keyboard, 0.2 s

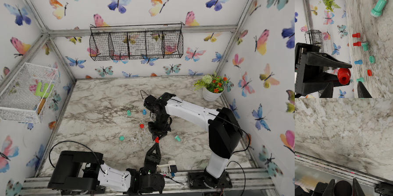R 36 691 285, -17 94 -30, 95 24 18, 25. L 33 690 234, 30 14 94, -10 99 -11, 37. Camera 808, -1 78 62, 100 1 0

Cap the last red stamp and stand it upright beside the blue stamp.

R> x25 L> d2 f1 w12 x1
